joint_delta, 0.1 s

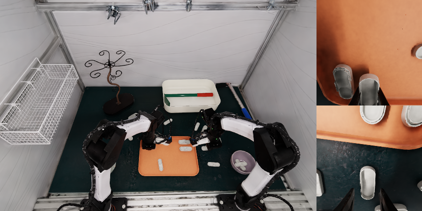R joints 19 98 59 -51 0 -77, 270 -216 34, -1 0 -100, 100 9 -1, 38. L joints -36 110 72 -53 0 55, 274 105 33, 0 0 -100, -100 2 0, 23. Camera -142 77 865, 65 -3 -76, -3 -100 1

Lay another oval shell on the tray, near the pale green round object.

R500497499500500500502 L500500500500501500494
